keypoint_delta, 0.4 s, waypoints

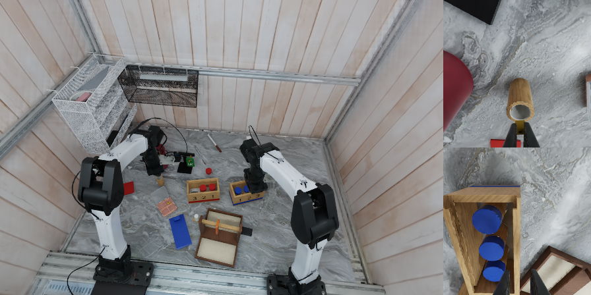R 138 762 413, 0 100 1, 24 1 -97, 19. L -271 796 508, 0 100 1, 37 1 -93, 8. Camera 880, 1 77 64, 100 -2 0

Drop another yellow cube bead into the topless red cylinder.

R495525502499501501499501501 L500513498497499510503499495
